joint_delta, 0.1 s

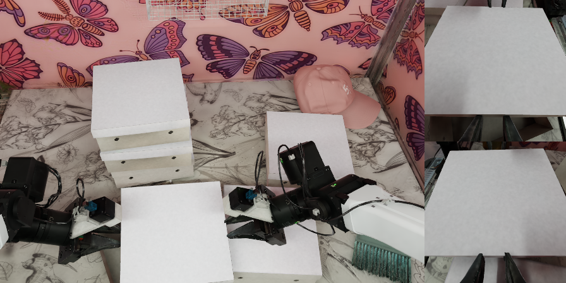R joints 29 80 43 -22 -48 -55, 205 -47 136, -5 82 -56, 99 11 7, 25. L joints 0 63 37 -54 49 80, 181 175 141, 14 -77 -63, -99 -12 -7, 25. Camera -117 1 803, 62 -1 -78, 0 -100 1

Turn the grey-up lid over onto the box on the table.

R513523520517453478501 L507482500484496477501
